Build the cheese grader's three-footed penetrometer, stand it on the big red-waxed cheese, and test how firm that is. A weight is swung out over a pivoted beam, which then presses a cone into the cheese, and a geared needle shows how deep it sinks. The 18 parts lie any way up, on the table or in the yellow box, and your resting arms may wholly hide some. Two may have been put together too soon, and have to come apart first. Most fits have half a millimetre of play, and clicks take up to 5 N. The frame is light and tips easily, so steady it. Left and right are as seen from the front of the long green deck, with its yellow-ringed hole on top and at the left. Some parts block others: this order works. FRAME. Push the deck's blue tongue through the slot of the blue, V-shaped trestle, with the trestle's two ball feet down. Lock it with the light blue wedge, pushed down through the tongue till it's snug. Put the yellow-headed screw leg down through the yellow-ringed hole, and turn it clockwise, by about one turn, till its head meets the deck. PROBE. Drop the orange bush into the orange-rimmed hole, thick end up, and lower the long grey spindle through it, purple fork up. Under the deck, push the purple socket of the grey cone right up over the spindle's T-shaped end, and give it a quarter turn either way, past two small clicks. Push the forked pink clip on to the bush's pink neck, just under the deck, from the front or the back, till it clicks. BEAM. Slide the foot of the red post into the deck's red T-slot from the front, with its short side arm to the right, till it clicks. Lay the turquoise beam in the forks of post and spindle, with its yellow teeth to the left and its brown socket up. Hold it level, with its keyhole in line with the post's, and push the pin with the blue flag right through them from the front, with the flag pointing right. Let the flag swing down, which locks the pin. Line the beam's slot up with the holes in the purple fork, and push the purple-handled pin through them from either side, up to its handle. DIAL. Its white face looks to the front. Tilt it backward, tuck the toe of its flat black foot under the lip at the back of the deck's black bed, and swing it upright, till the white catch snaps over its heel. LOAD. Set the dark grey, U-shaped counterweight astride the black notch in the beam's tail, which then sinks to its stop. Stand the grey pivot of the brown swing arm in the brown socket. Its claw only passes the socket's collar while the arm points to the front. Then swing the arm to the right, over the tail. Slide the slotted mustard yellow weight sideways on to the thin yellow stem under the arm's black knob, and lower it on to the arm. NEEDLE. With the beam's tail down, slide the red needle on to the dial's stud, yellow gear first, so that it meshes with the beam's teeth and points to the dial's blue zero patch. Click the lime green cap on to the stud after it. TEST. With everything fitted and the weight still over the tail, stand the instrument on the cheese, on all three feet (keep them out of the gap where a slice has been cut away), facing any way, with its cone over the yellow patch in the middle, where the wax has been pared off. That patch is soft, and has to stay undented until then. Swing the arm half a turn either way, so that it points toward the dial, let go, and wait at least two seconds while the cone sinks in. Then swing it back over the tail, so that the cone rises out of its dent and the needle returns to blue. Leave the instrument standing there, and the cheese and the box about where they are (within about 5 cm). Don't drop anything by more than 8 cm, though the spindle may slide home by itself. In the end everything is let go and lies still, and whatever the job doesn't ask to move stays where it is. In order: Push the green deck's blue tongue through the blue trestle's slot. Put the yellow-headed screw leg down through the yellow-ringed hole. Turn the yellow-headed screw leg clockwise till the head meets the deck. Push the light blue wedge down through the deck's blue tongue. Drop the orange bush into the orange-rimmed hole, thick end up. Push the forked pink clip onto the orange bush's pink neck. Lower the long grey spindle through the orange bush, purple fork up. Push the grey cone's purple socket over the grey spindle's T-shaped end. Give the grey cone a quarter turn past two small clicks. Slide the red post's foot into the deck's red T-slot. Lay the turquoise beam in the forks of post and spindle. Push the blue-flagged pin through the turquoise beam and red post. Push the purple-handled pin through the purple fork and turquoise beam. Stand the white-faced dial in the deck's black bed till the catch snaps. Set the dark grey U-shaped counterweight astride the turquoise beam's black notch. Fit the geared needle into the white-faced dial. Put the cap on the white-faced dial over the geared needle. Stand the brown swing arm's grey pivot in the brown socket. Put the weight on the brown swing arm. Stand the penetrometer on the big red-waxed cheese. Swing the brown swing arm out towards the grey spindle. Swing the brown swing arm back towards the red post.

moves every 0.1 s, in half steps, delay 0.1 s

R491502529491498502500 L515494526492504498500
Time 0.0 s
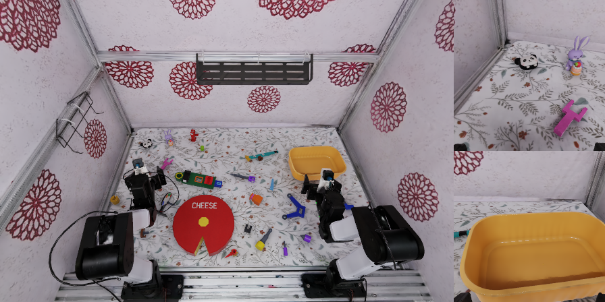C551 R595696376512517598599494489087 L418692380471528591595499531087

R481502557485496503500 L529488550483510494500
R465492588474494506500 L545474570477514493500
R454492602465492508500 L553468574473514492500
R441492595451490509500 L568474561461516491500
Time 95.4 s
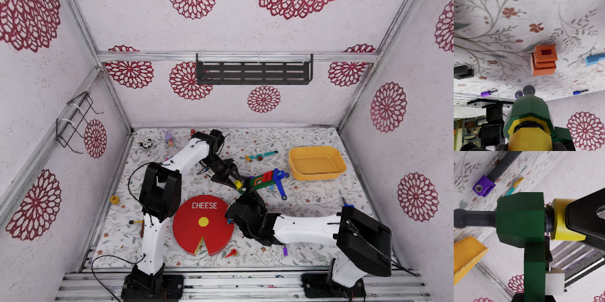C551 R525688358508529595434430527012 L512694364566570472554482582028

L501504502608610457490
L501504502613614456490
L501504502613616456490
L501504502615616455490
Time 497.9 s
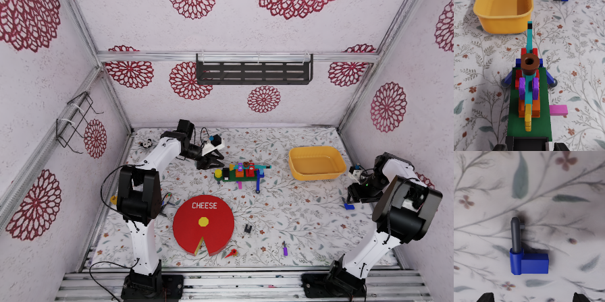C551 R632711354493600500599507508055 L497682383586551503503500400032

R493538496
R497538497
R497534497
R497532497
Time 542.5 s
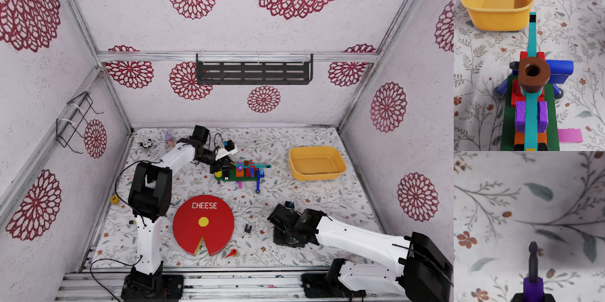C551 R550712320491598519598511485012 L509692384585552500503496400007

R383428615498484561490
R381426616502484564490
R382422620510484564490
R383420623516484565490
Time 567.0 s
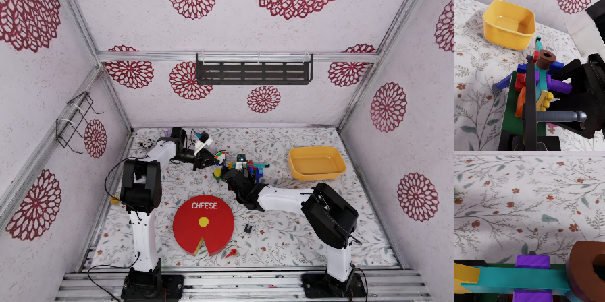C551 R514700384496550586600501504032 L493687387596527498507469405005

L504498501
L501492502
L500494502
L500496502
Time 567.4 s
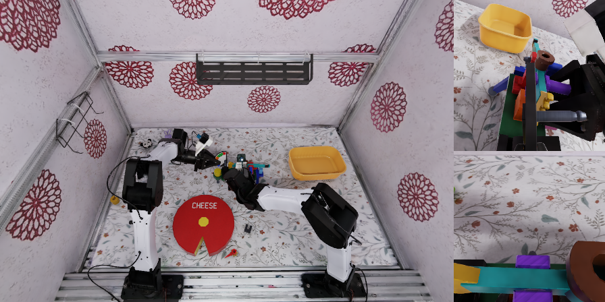C551 R514700384496550586600501504032 L494688387597524496504468405004

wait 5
L502502500504500501496
L502506500504500499496
L502512500
L500520498
L501520494
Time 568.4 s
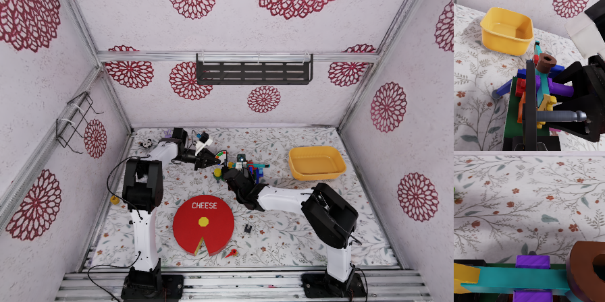C551 R514700384496550586600501504032 L494688388597524497504472404004

L501526494
L499530494
L499530494
L500528492492500500496
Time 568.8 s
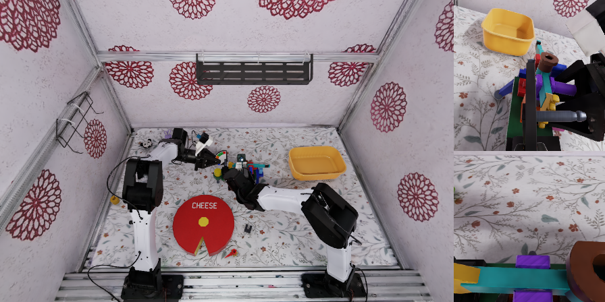C551 R514700384496550586600501504032 L494688389597524498504474404004

L500526492492500500496
L500524492494500501496
L500522492494500501496
L500522492492500500496
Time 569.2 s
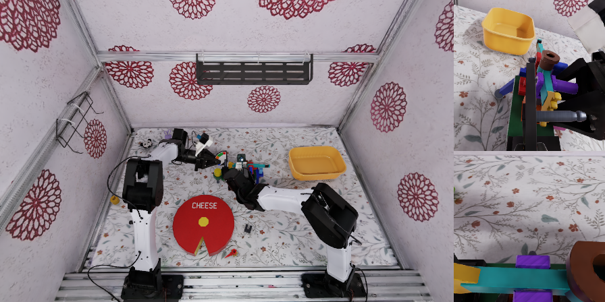C551 R514700384496550586600501504032 L494689389597524498504474404004

L499518494494500501496
L499514496
L499514496
L499514496
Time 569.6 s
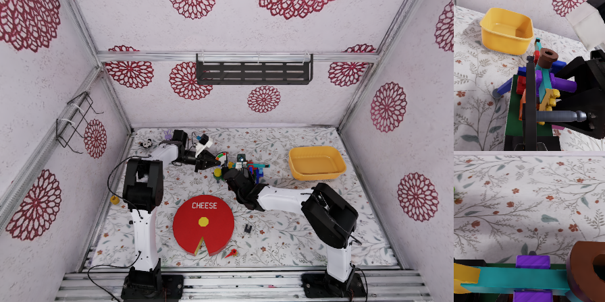C551 R515700384496550586600501504032 L494690388597522497503473404004

L500512500
hold
hold
hold
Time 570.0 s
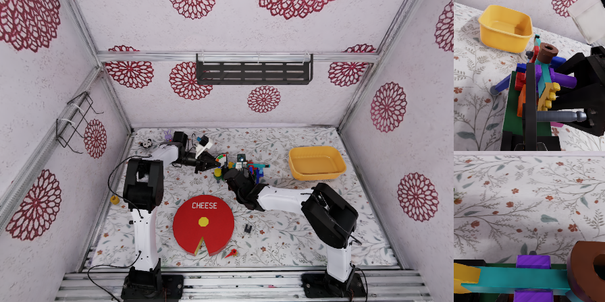C551 R515700384496550586600501504032 L494691387597522497503471404004

L502500500499500504496
L502498499497500503496
L502502500
L503502503
L503502503
L503502503
L503502503
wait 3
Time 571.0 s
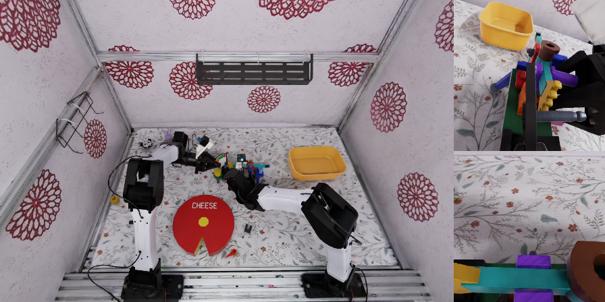C551 R515700384496550586600501504032 L494692387597524497504470405004

hold
hold
hold
R500498500 L502500500
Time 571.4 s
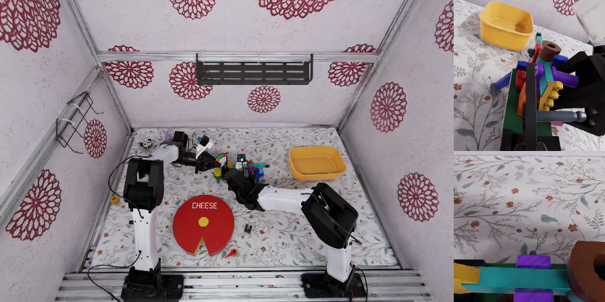C551 R515700384496550586600501504032 L494692387597524497504469405004

L501498502
R497502495498498500490 L498498510508500502496
R494508490497496497490 L496498516514500501496
R491516484493492496490 L492496525524498503496
R492520482491492494490 L491496531530498503496
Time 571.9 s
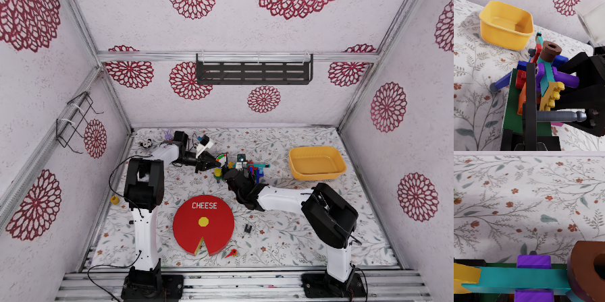C551 R515700384496550586600501504032 L494692388597524496504468405004

R492520482491492494490 L491496531530498503496
R490522479489490493490 L489494530532496503496
R489526477489488493490 L486494532536496504496
R490522481491490494490 L488496526532496503496
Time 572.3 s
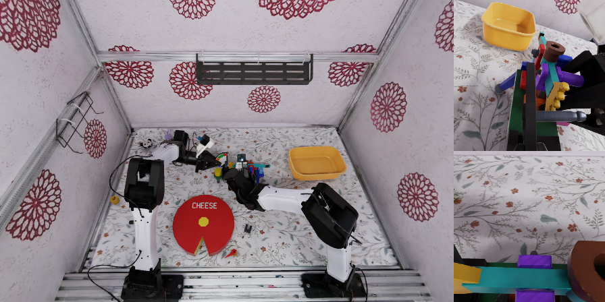C551 R515700384497550586600501504032 L494692389597524497504473404004

R493518484493492494490 L491496521528498502496
R494512488495494497490 L492496517526498502496
R494512488495494497490 L492496517524498502496
R493512488495494497490 L492496517524498503496
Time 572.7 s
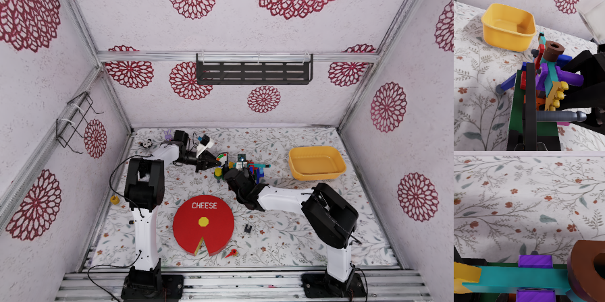C551 R515700384497550587600501503032 L495692389597524497504474404004

R493512488495494497490 L490496516524498503496
R493512488495494497490 L490496516524498503496
R493512488495494497490 L490496516524498503496
R493512488495494497490 L490496516522498503496
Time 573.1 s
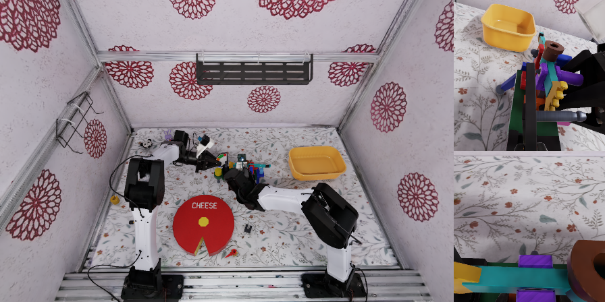C551 R515700384497550587600501503032 L495692389597524497503474403004

R493512488495494497490 L490496516522498503496
R493512488495494497490 L490496516522498503496
R493512488495494497490 L490496516522498503496
R493514486493494496490 L487514520524496510496
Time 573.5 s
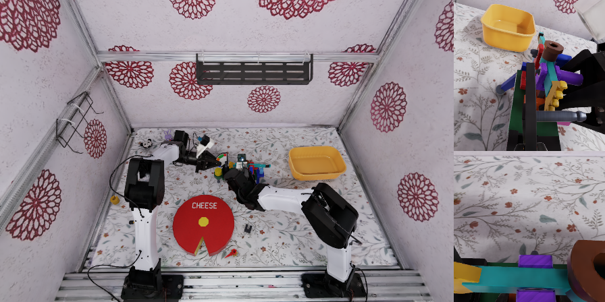C551 R515700384497550587600501503032 L495692389597524497503475403004

R491516486493492496490 L485532521525496514496
R488520481491490494490 L482540527535494518496
R485526474489488493490 L479546530542490522496
R487526475489488493490 L477546528546490523496
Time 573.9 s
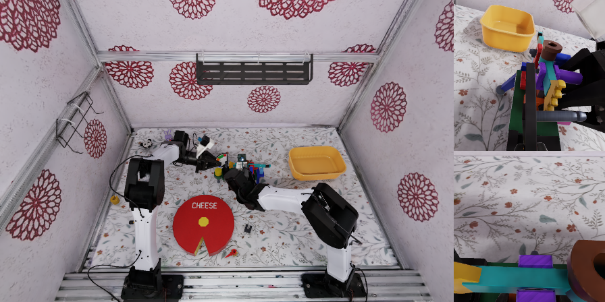C551 R515700384497550587600501503032 L495692389597523497502477403004

R487526476489488493490 L477546528550488524496
R487526476489488493490 L479546528549488526496
R485526476489488493490 L479548528549486526496
R487526476489488493490 L479548530545486527496
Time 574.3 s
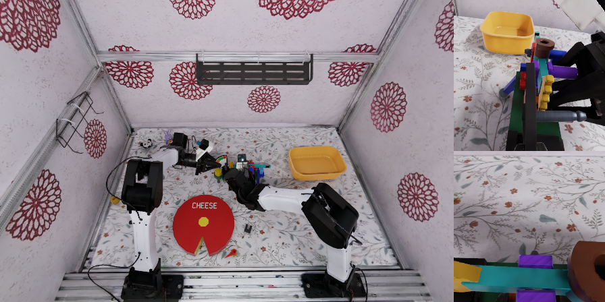C551 R515700384497550587600501504032 L495692387597522499502489401004

R487526478489490493490 L479548530543484526496
R495510495497496497490 L491526514527492517496
R502494511503504503490 L502506499513500505496
R502494511 L502506500511500505496
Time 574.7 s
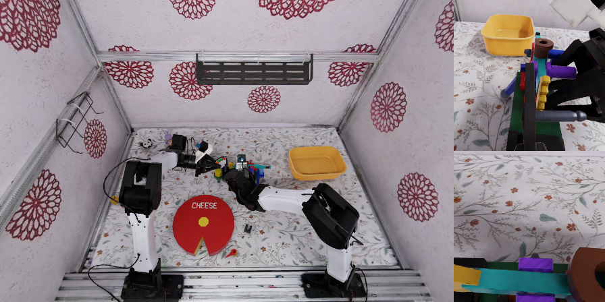C551 R515700383496550587600500504032 L494692386598522501502494400004

R502496511 L502508500513500507496
R502496511 L502508500513500507496
R502496511 L502508500513500507496
R500496510 L500508500513500507496
R502496511 L502508500513500507496
R500496510 L502508500513500505496
R500496508 L500508500513500505496
R502496509 L500508500513500505496
R502496509 L502508500513500505496
R502496509 L502508500513500505496
R501496506 L500508500513500505496
R499498506 L500508500513500505496
R499496506 L502508500513500505496
R500498502 L503500505482500508496
R500502500500500500490 L506494508453500510496
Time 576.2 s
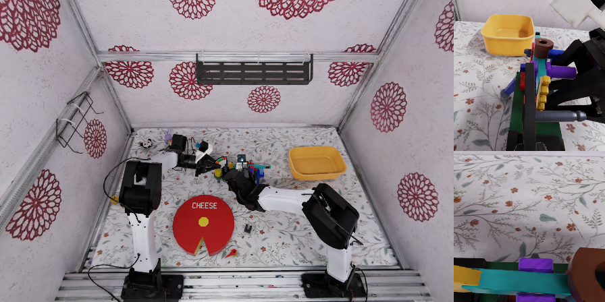C551 R515700383497550587600500504032 L494692386598522501503493400004

R497506493499498498490 L503494513461500507496
R496510489497494497490 L495494511482498506496
R489520477491490494490 L488494516507496506496
R485530468488486491490 L483490527521496505496
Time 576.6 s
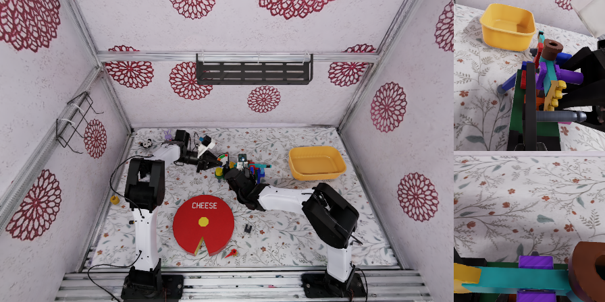C551 R516700384497550587600500503032 L496692389597525497503478402004

R483534465486484491490 L483490531530496505496
R482534463486484491490 L482488535536494506496
R485524474489488493490 L486492524528496502496
R491514484495492497490 L491494510520498501496
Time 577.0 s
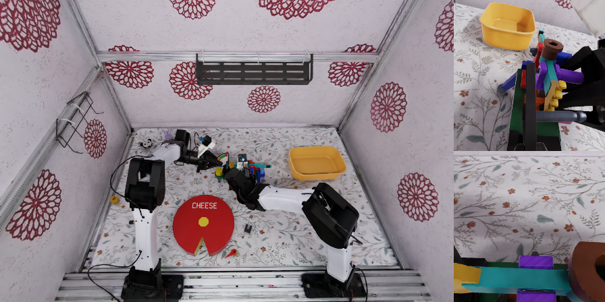C551 R516700384497550587600500503032 L496692389597526497503479402004

R490514483495492497490 L491494512520498501496
R490514483495492497490 L489494512520498503496
R490516481493492494490 L489494512520496503496
R490516481493492494490 L489494514520496503496
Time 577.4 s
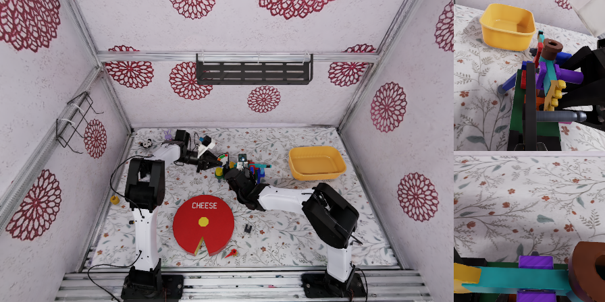C551 R516700384497550587600500503032 L496692389597525497502479402004

R490516481493492494490 L491494512520496503496
R490514483495492497490 L491494514518496504496
R490514483495492497490 L491494514518496504496
R490514483495492497490 L491494514518496504496
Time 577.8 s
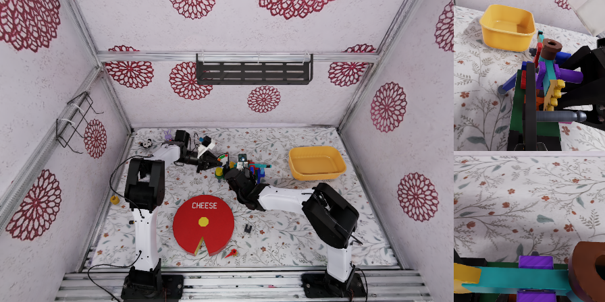C551 R516700384498550587600500503032 L496692389597525497502480402004

R488518479493490494490 L487510520518496510496
R487520478491490494490 L485526527520496519496
R483530467488486491490 L479540538533492526496
R479538458484480490490 L470554550544488533496
R479538458484482490490 L469554546550488532496
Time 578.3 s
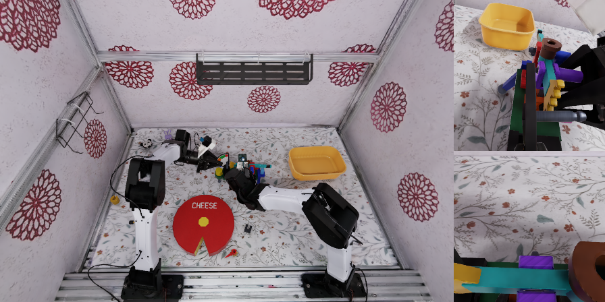C551 R516700384498550587600500503032 L496692389596526497502481402004

R479538458484482490490 L470554542554486531496
R478538460484482490490 L470554542556484532496
R478538460484482490490 L470554542556482533496
R478538460484482490490 L469554544550482534496
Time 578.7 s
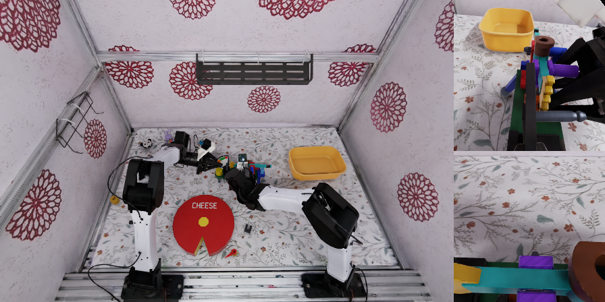C551 R516700384498550587600500503032 L496692388597526499501493400004

R478538460484482490490 L469554544543480535496
R488518479493490494490 L485526519520488519496
R498496500502500500490 L501498494501498504496
hold
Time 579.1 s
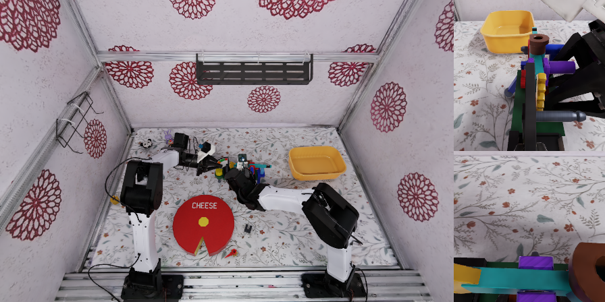C551 R516700384498550587600500503032 L496693387597525501501501400004

R497498497
R497500495
R497500495
R497500497
R499500498
R499500498
R499500498
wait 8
R500500500 L499498498501498502526
R501498502 L497496497500498500526
R503498503 L497492497500500500519
R505498505 L492486498
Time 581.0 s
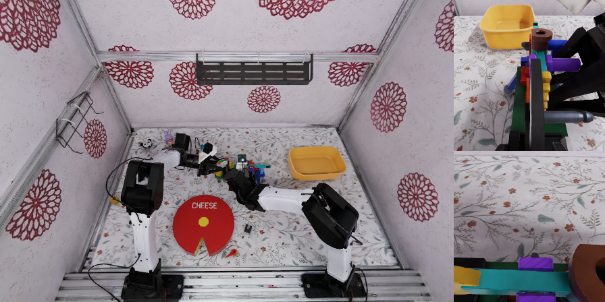C551 R516700384497550587600500503032 L497694387596528501501501400029

R505498505 L490484500
R505498505 L489482502501500494500
R505498505 L489480502504500493500
R505498505 L491480504504500493500
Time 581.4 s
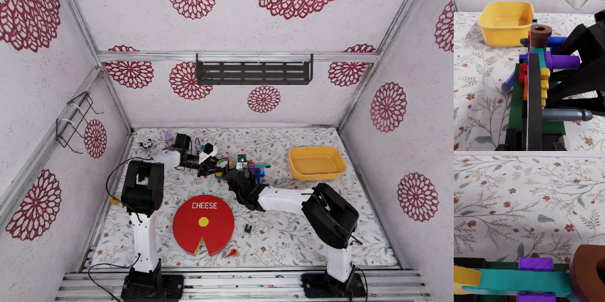C551 R516700384497550587600499503032 L497695386596529501502499400029

R503498505 L493480503504500493500
R503498505 L496480501504502493500
R503498503 L496482501504502493500
R503498505 L496484501
R503498503 L496488501
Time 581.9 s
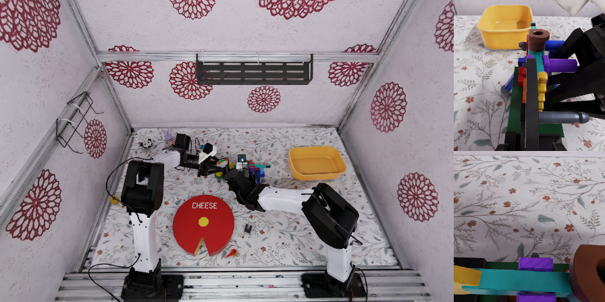C551 R516700384497550587600499503032 L497694386596527500501499400029

L498490501
L500492502
L500494502
L500494502
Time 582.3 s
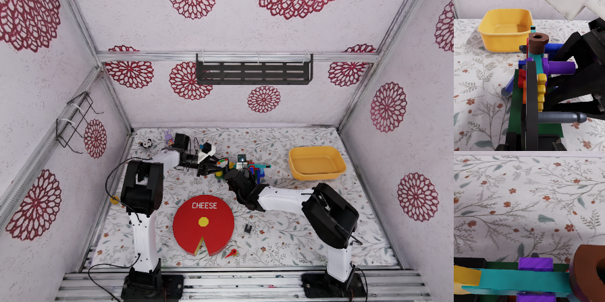C551 R516700384497550587600499503032 L496693386597526500501499400029

L500494502
L500494502
L500494502
L500496500
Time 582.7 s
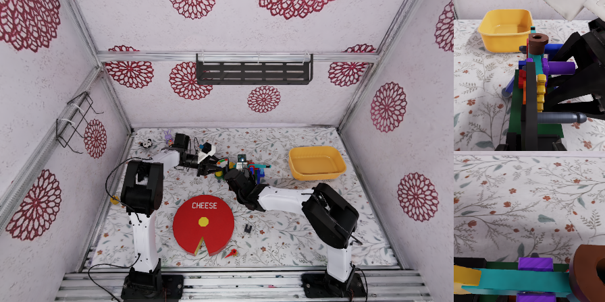C551 R516700384497550587600500503032 L496693386597526500500500400029

hold
hold
R500496500500500500514
R500494500500500500509
R500494500502502500506
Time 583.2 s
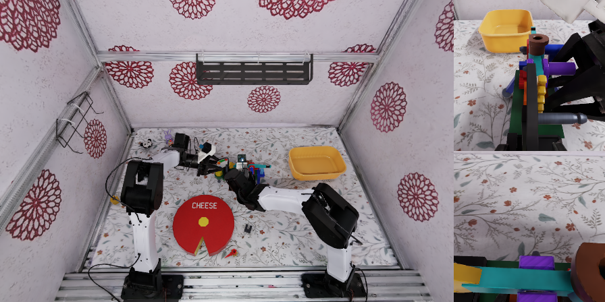C551 R515701383496552586600499505038 L496693386597526500500500400029

R501480506508506502500
R502474511510506502500
R502476511510506502500
R502476511510506502500
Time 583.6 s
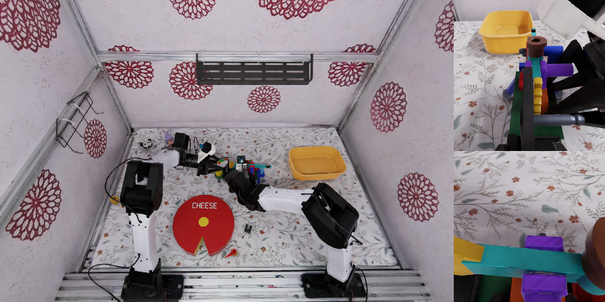C551 R515702382495554584600499507040 L496692386597526501500501400029

R502476511510506502500
R500476510509506504500
R498478510507504504500
R496482507507502506500
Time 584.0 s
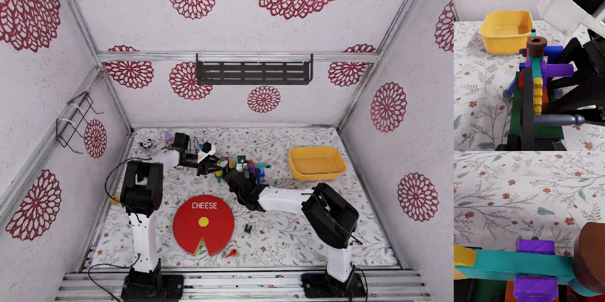C551 R516702383497552585600498505040 L496692386597526501500501400029

R494484507505502505500
R495486505
R495490503
R498494501
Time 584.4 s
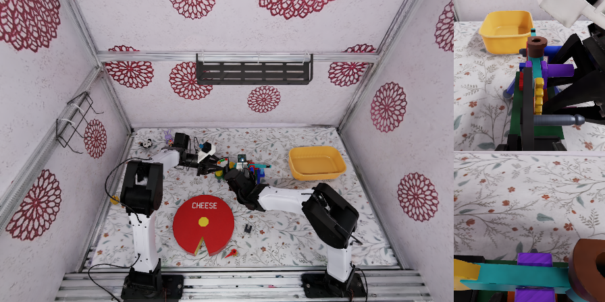C551 R516700384498550586600499503040 L496692386597526501500501400029

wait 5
R500496492 L492498500
R500490484 L485494501
R501484469 L471492501
R502476455 L461488501
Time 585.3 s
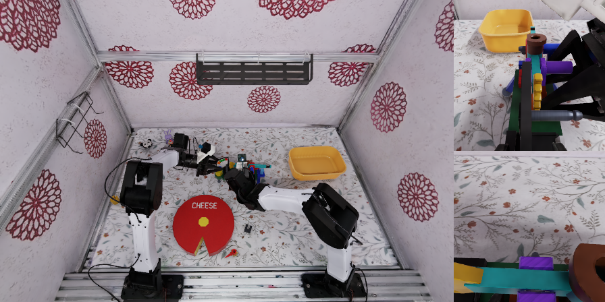C551 R515699384497550587600500503040 L495693386597526501501500400029

R505474444 L456482502
R512482439 L455486498
R518482432488504497500 L457494492
R523480429480508497500 L459500491492504498500
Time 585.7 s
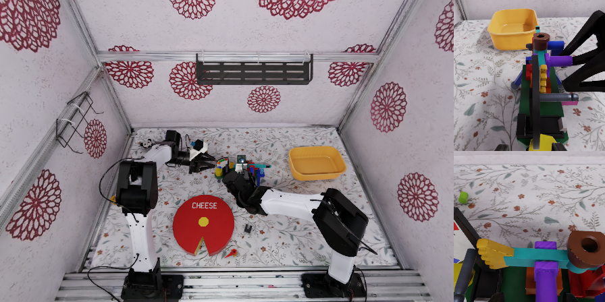C551 R513692377495548587600503505040 L487688387596528504502505400029

R528494398469514501500 L474512490488504497500
R528506371460522503500 L489518487487504495500
R531534347458528503500 L501518488489504495500
R542556337458536496500 L506516493491502496500
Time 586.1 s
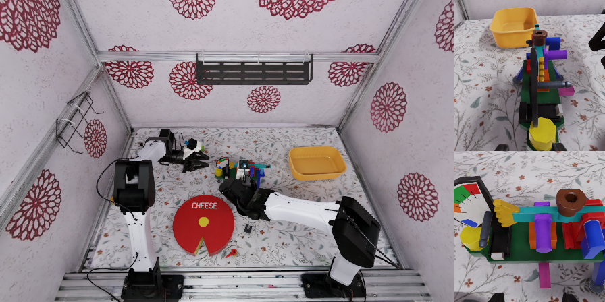C551 R513688363495558581600508500040 L482687387596529503502505400029

R554578340465542490500 L505516497491502496500
R558586347473548485500 L505516497491502496500
R557594368484548482500 L505514497491502496500
R559600386493546478500 L504510499493502496500
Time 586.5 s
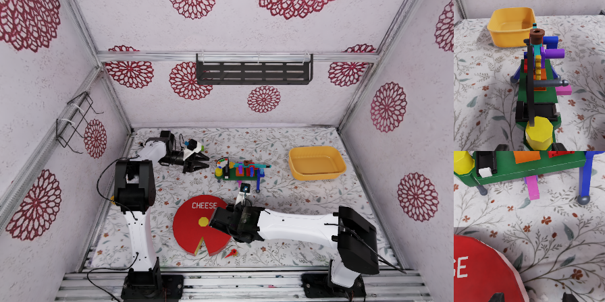C551 R513697338503571570598510485040 L482689386596528502501503400029

R559590421499538479500
R553576447504530482500 L501492502
R545548475506520485500 L501492502
R544530488504512484500
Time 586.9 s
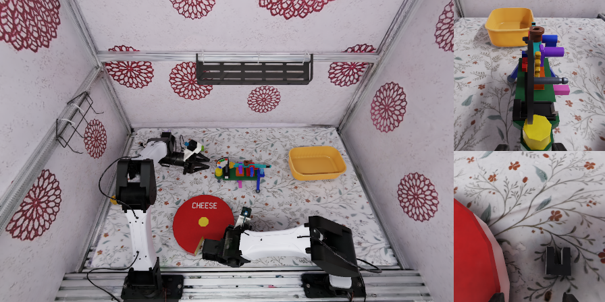C551 R515710325515573566595507470040 L483690386596527501501500400029

R545518494503506480500
R544514496503504478500
R542514495501502478500
R542514495502500476500
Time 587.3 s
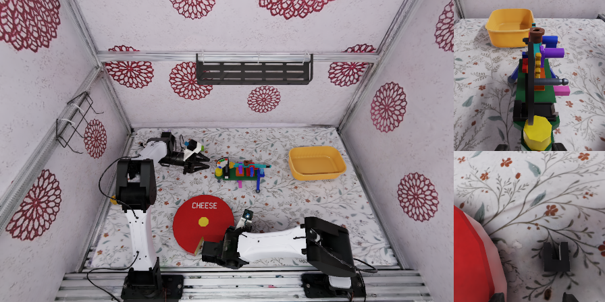C551 R515711324517573566593510466040 L483689386596526501501501400029

R538514496501500478500
R527510498500498484500
R515502499500500490500
R506498499
